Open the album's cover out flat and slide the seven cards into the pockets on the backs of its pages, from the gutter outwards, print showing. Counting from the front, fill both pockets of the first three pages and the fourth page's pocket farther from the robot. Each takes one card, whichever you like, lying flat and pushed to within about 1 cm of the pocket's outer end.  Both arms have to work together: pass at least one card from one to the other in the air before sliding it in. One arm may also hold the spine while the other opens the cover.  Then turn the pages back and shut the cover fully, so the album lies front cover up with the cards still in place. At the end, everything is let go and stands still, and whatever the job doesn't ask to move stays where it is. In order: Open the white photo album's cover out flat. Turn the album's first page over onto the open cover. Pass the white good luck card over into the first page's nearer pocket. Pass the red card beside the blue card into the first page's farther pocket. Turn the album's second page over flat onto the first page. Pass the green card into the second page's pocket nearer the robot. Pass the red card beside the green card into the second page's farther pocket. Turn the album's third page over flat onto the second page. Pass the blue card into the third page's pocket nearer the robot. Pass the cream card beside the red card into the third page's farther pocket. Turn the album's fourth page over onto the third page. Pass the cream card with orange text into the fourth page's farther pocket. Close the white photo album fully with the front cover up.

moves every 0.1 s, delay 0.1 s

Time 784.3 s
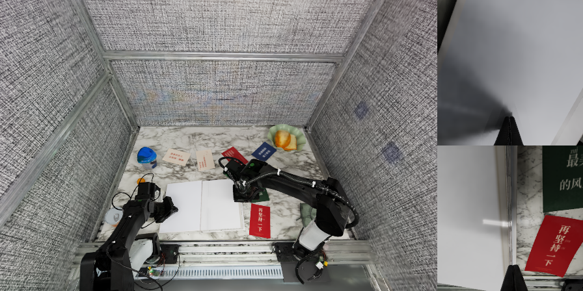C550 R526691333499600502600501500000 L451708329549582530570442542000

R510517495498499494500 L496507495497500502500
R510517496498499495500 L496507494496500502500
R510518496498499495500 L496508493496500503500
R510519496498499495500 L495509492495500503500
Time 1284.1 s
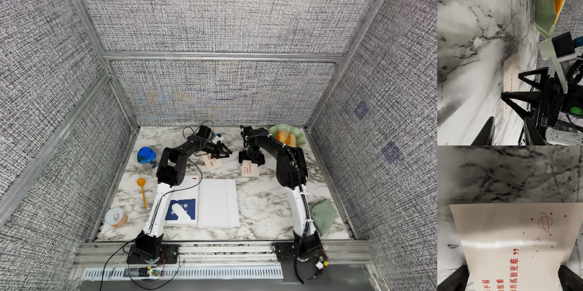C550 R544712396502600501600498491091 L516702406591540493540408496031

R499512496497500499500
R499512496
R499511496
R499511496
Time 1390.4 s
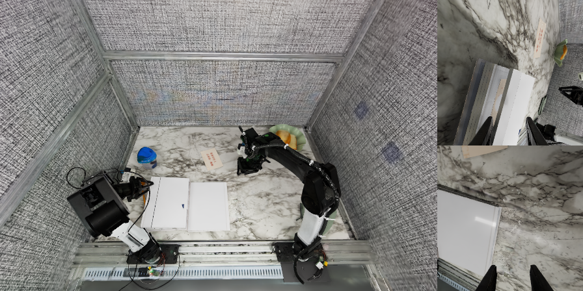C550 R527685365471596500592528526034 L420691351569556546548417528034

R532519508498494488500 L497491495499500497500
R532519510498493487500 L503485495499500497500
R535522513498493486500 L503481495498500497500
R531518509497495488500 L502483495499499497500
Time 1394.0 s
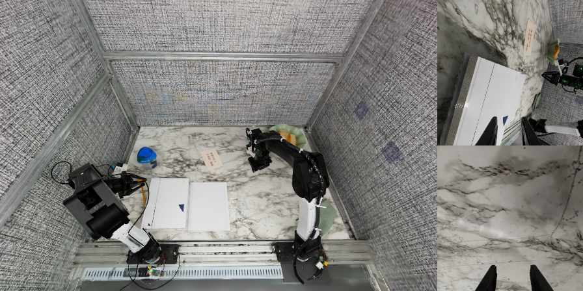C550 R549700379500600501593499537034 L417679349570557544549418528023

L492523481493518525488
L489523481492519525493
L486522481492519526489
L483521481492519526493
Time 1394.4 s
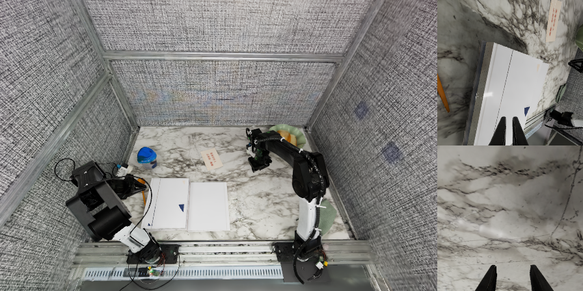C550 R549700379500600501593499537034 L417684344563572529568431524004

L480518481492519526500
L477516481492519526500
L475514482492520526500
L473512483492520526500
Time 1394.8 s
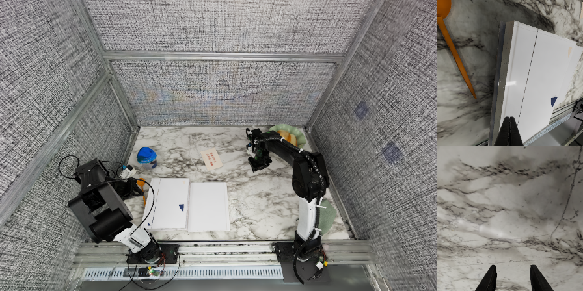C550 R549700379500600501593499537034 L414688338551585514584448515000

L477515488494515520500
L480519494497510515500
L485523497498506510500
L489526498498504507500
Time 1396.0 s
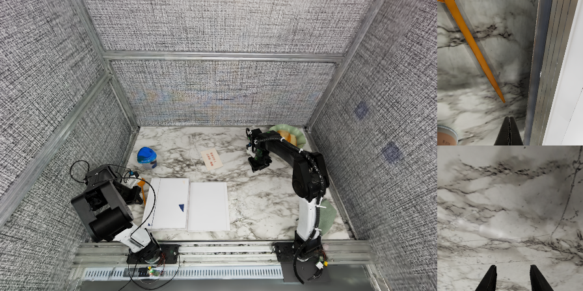C550 R549700379500600501593499537034 L410701335536593505593464504000

L500515500497501503500
L501514500497501503500
L502513500497500503500
L500510501497500503500
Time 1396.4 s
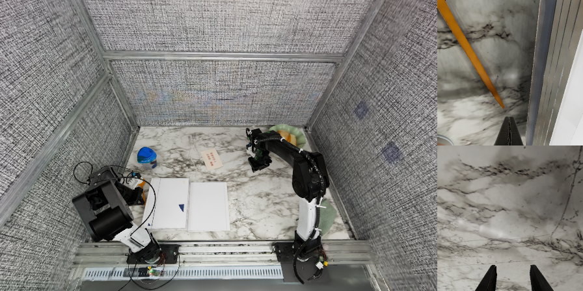C550 R549700379500600501593499537034 L412704335536593504593464503000

L498508501498500503500
L496506501498500503500
L496505500498500503500
L496505500497500502500
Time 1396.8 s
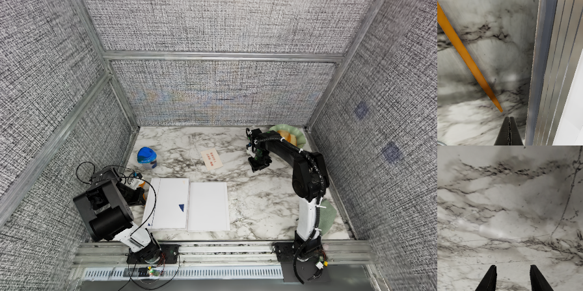C550 R549700379500600501593499537034 L412705335536593504593464503000

L496505500497500502500
L497505499498500502500
L497503500
L498502500
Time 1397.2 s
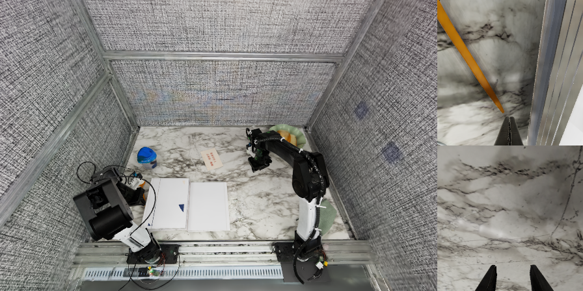C550 R549700379500600501593499537034 L412705335535594503594465504000

hold
hold
hold
hold
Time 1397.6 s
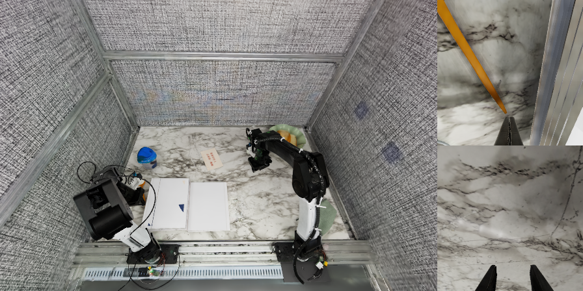C550 R549700379500600501593499537034 L411706335533594502594467504000

hold
L506500500
L512500500
L516500500
L517498501
L517496503
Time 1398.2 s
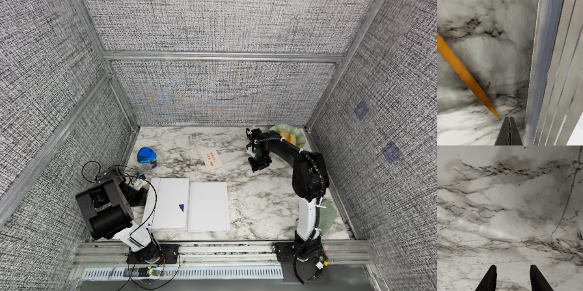C550 R549700379500600501593499537034 L416707334534594499594466503000

L518495504503498500500
L521495504502498500500
L524495503
L526495502502498498500
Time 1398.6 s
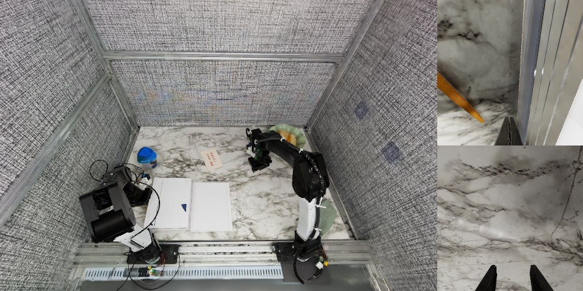C550 R549700379500600501593499537034 L421707335532595499595468502000

L527495502502497498500
L526495502502497497500
L526495503502497497500
L523495503503497497500
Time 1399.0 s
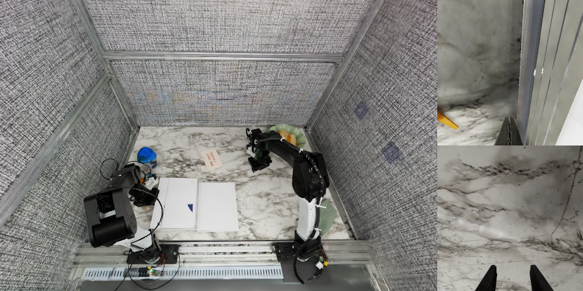C550 R549700379500600501593499537034 L427707335531595499595469502000

L522495503503497496500
L518494504503497496500
L516494504503497496500
L503494503503498496500
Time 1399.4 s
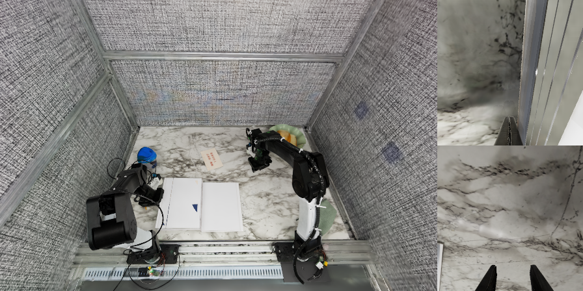C550 R549700379500600501593499537034 L432707335530595499595470503000

L491494502503498496500
L482492502503498496500
L476490502502500497500
L481477503503502498500
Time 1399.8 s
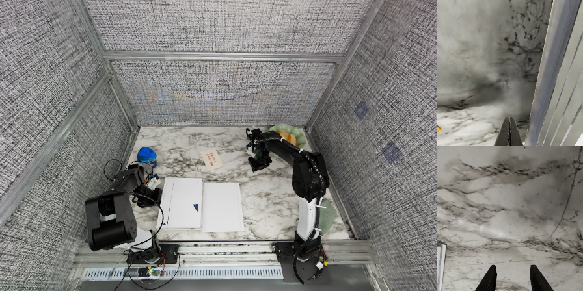C550 R549700379500600501593499537034 L428707335532595500594468507000

L486465504503503498500
L493452502503503499500
L497443499502503499500
L501456496
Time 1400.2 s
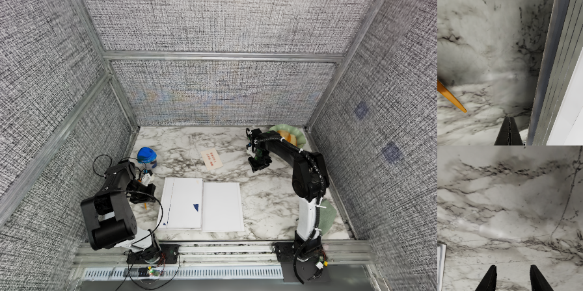C550 R549700379500600501593499537034 L424698337532595501594468505000

L502473493
L503488491
L502492494
L500492498
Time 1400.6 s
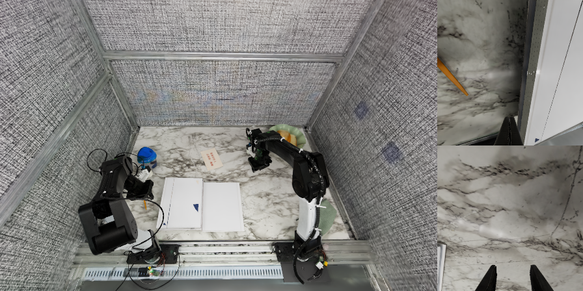C550 R549700379500600501593499537034 L425691336533594500594467505000

L499493500
L499493501
L499494502
L500495502
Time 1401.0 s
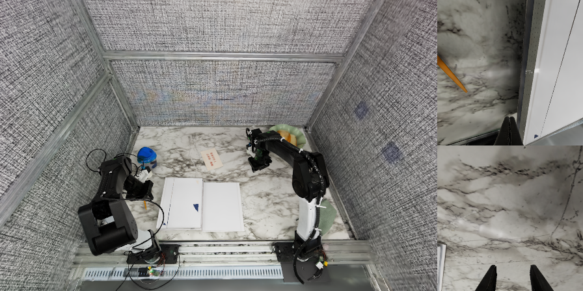C550 R549700379500600501593499537034 L425690335533594500594467504000

L500498502
hold
hold
hold
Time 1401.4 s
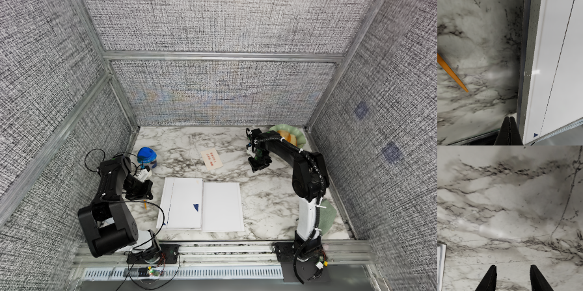C550 R549700379500600501593499537034 L424689335533594501594467503000

hold
L502486503
L505473506
L506470517500499502514
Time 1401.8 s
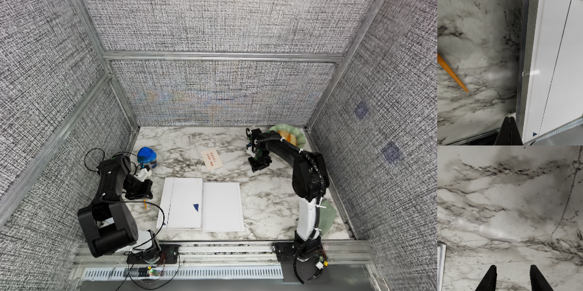C550 R549700379500600501593499537034 L424687336533594503594467503000

L508477524499498504507
L511486529497496505507
L510492532496494506500
L510493534497493508507
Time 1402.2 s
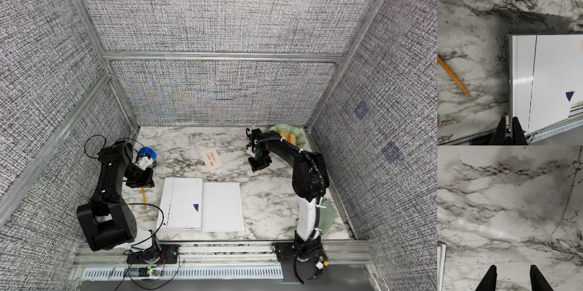C550 R549700379500600501593499537034 L427678346530595507595470500008

L510493536498492508500
L512495537498492509507
L513497538499492508505
L516500538499492508507
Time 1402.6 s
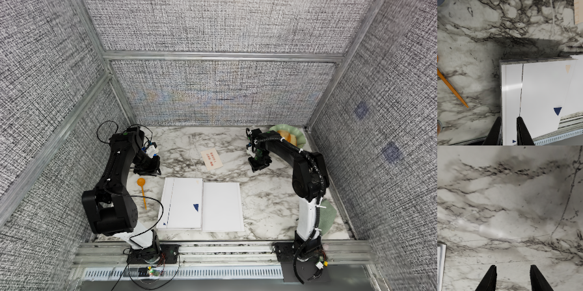C550 R549700379500600501593499537034 L433673359524597508597476504018

L519502538499491508505
L512504527499492507500
L514507526499492507505
L516508528499492507505
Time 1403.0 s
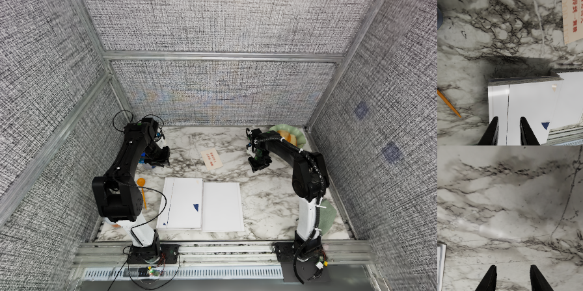C550 R549700379500600501593499537034 L439672368520597509598479507024

L513507526500493506500
L520511527499494506505
L521514527499493506505
L519513526500493506500
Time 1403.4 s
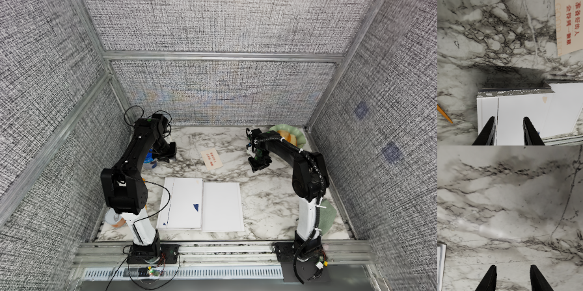C550 R549700379500600501593499537034 L446673376516598510598482511031

L523518525499494506500
L525519526499493506500
L523518526500493506500
L526522524500493506500
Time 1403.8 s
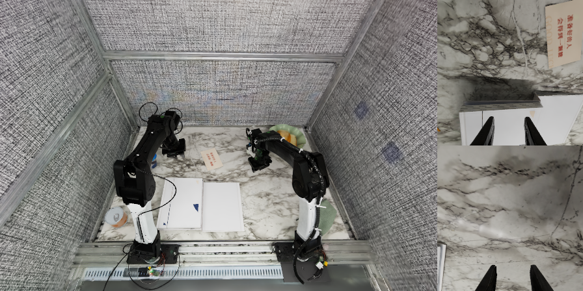C550 R549700379500600501593499537034 L453676382515598509598484514032

L527525522499493507500
L526525523500493507500
L529529521500493507500
L529531518500493507500
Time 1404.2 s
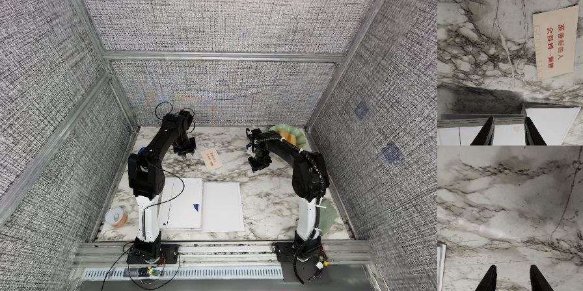C550 R549700379500600501593499537034 L463681388512599508598487517032

L529531518500493507500
L530533518501493507500
L531536516501493507500
L531538513501493508500
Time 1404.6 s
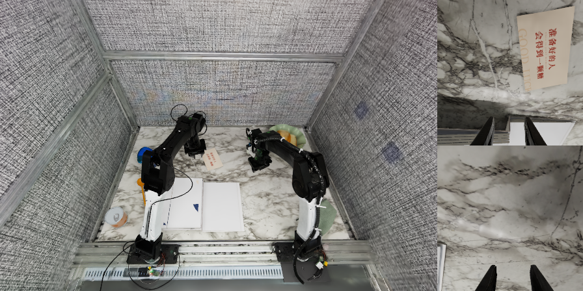C550 R549700379500600501593499537034 L473689392508599507597491520032

L521529511501494507500
L521530509501495507500
L522531508501494507500
L525534507501494507500
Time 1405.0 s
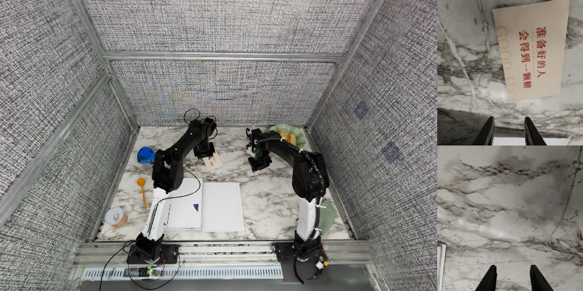C550 R549700379500600501593499537034 L482696394505600506597494523032

L522535504501495507500
L514532501501496507500
L504528503502496506500
L498527505502497505500
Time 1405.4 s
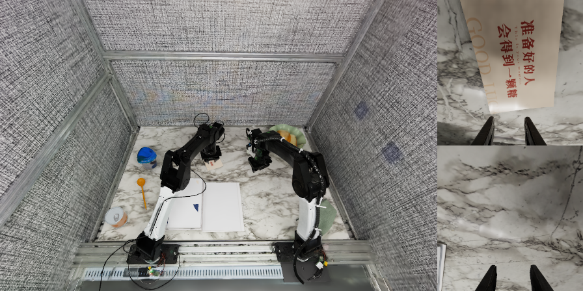C550 R549700379500600501593499537034 L490703394503600505597496525032

L496531504501497505500
L496527502501498505500
L496526502501498505500
L496525502500498505500
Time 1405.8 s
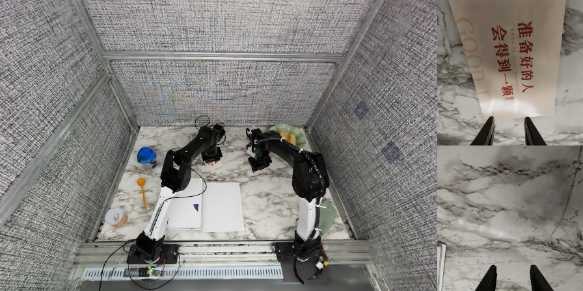C550 R549700379500600501593499537034 L490707395503600506597496525032

L496522502500498505500
L495523500500498506500
L494525498499498506500
L494525497498498506500
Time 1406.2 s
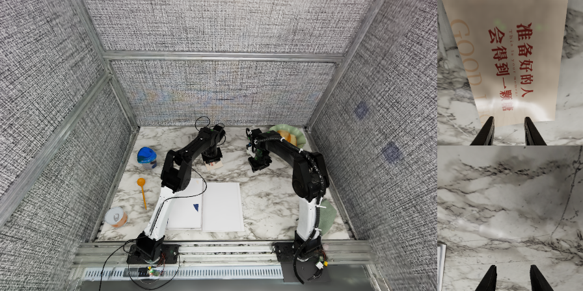C550 R549700379500600501593499537034 L491709395503600507597495525032

L494525496498498506500
L494524496498498507500
L494523496498498506500
L494522497498498506500
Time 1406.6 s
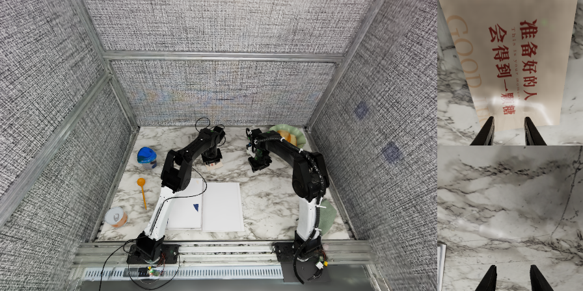C550 R549700379500600501593499537034 L490710395503600506597496525032

L494520497498498506500
L494520497498498506500
L495519498499498506500
L495518498499498506500
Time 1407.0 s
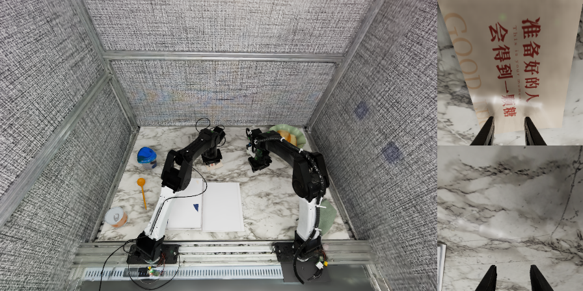C550 R549700379500600501593499537034 L490711394502600505597497526032

L495515499499499505500
L495512499499499504500
L495512498499500504500
L496511498499500503500
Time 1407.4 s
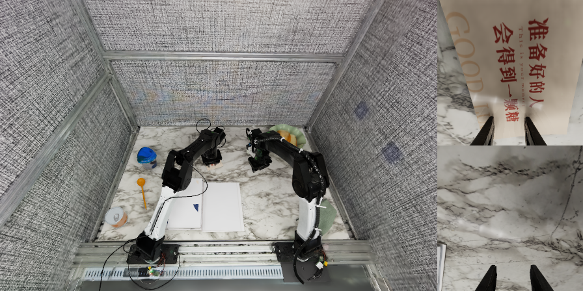C550 R549700379500600501593499537034 L490712395499600506596499527032

L497511498
L497511497
L498511497
L498511497
L498511497
L498511497
L498511497
L498511497
L498511497
L500511496498501501500
L503511494498503501500
L506511492498504501500
L508511491498506501500
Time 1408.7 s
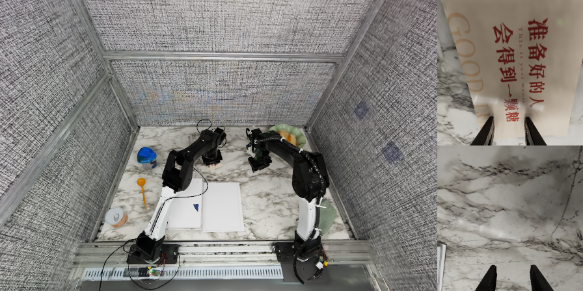C550 R549700379500600501593499537034 L490712395498600507596500527032

L513511488498508501500
L518511484497510500500
L525511480496513500500
L530511476495515499500
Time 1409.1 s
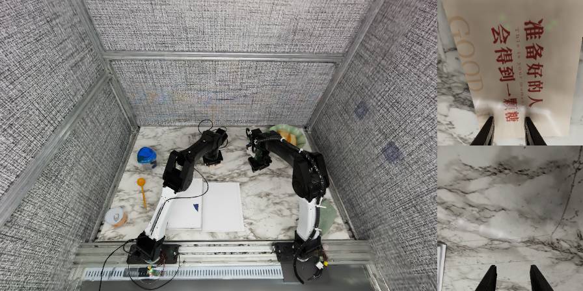C550 R549700379500600501593499537034 L490712395494599509597503524032

L537512471494518497500
L542512467493519496500
L542512466492519495500
L540512465491519496500
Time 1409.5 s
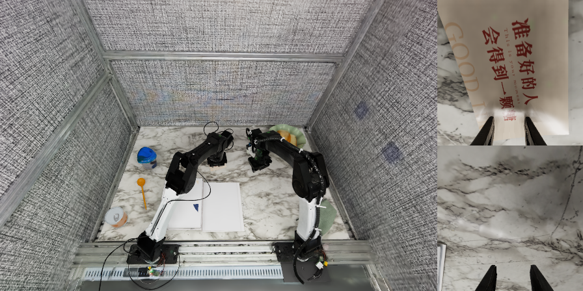C550 R549700379500600501593499537034 L496712393493599514599505513032

L536512465490518496500
L534512466490517496500
L530512467489515496500
L527512469489513497500
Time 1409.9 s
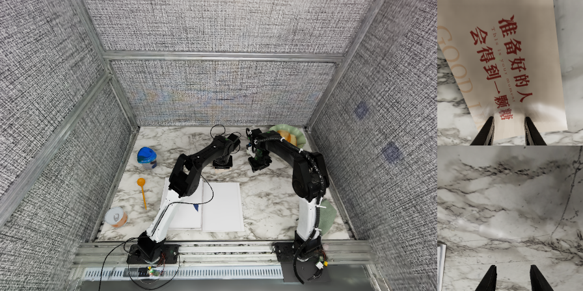C550 R549700379500600501593499537034 L503712389495599515600505501032

L524512471490512497500
L522512472490511497500
L518512474490509497500
L516512475490508497500
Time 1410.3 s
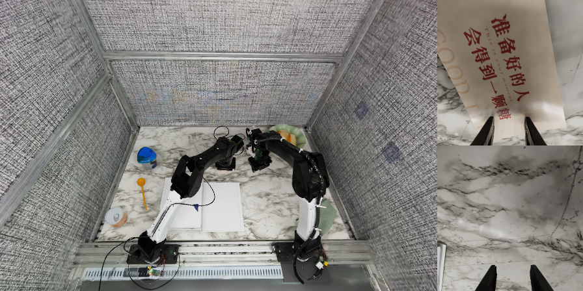C550 R549700379500600501593499537034 L507712387496599515600505495032

L514504479491506496500
L514495482492505495500
L514486482492505495500
L513476482492505496500
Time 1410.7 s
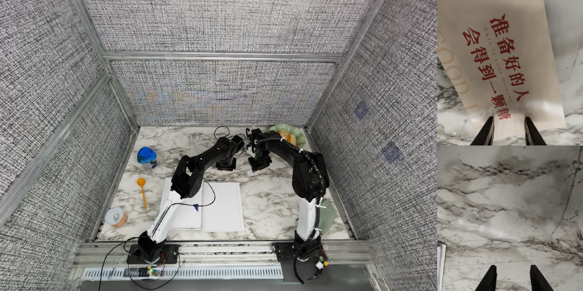C550 R549700379500600501593499537034 L508712386497599513600504494032

L511477484494505496500
L509477488496504496500
L507480492497504495500
L508480495499503495500
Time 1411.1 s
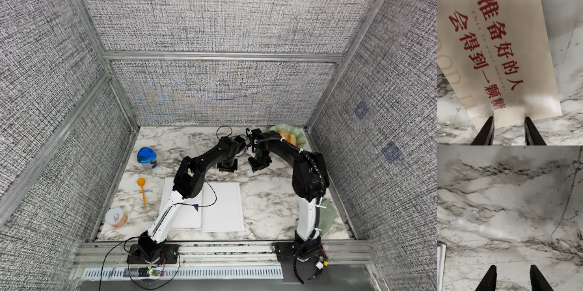C550 R549700379500600501593499537034 L509711383496600508600505492032

L510479497500503494500
L510479498500503494500
L509481498500503494500
L507484499501502496500
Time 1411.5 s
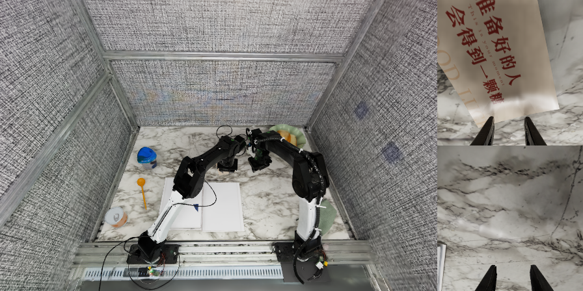C550 R549700379500600501593499537034 L510710382498600507600503490032

L504488498501501497500
L503488500
L502489501
L501491502
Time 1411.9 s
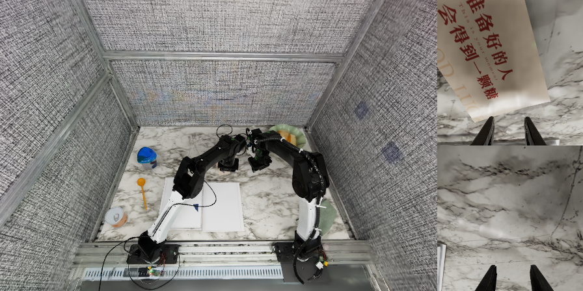C550 R549700379500600501593499537034 L511708382500600506599500489032

L500496501
hold
L499503500
L499503500
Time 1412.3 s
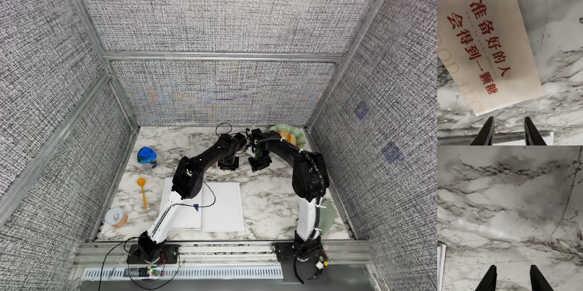C550 R549700379500600501593499537034 L511706382501600507599499489032

L499504500
L498503500
L498503500
L498503500
L499502500
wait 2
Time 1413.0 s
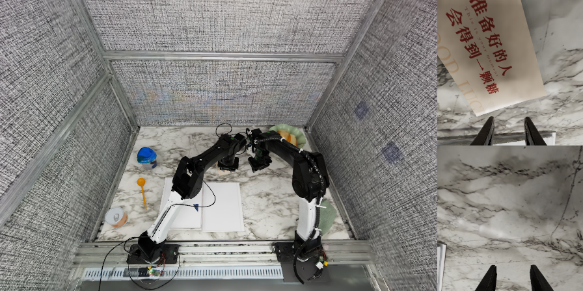C550 R549700379500600501593499537034 L511706381501600507599500489032

hold
L500495501
L500489501
L494488505496500495500
L487490508492501489500
L482495508489502485500
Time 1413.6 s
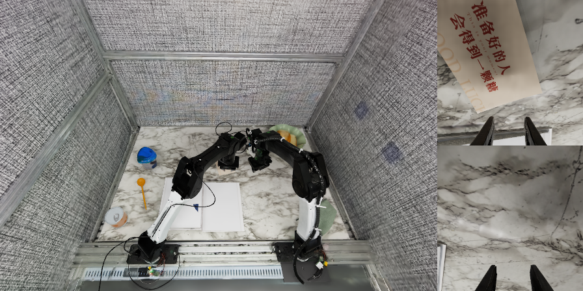C550 R549700379500600501593499537034 L511704382503600506599497488032

L476495510488501482500
L479491509489502479500
L486488507491503476500
R486503504500498501500 L490486506492504475500
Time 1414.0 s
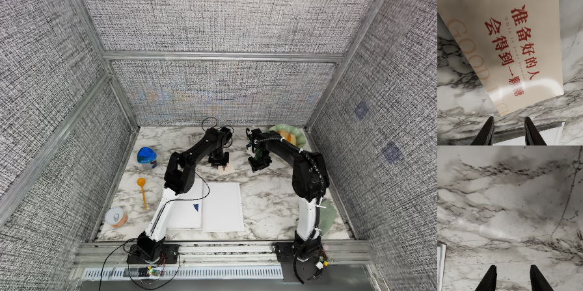C550 R549700379500600501593499537034 L501704386519598493598481493032

R471505508501496501500 L491486506493504475500
R471505510501497501500 L496488505496504479500
R464507510501495501500 L494489504497504479500
R462508509501496501500 L494487504497503478500
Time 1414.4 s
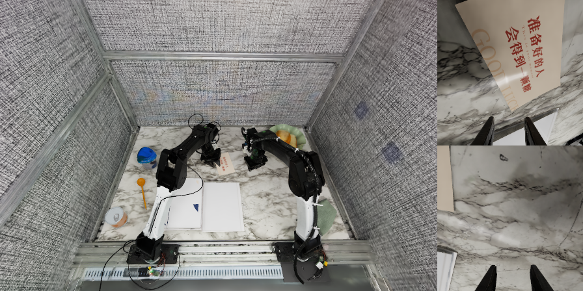C550 R543701382499600503591499541034 L496703388535593488593464494032

R469507509501497501500 L496486504498503480500
R466508508501497500500 L491485507499501479500
R464508508501496500500 L489485507499501477500
R469507508501497500500 L493486505500501480500
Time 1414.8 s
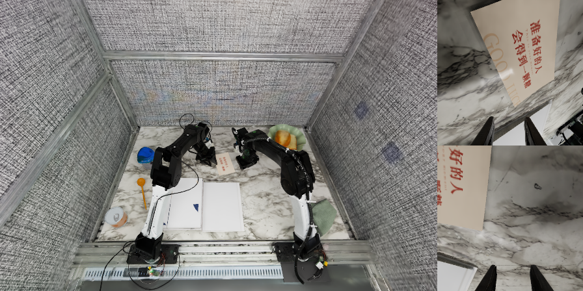C550 R531702385497600506589500545034 L491702389551585485585448496032

R467509506500496500500 L491485507501501479500
R465509507500496500500 L489484507501500477500
R471508507 L492484505502500479500
R468510505500497500500 L487483507502499478500
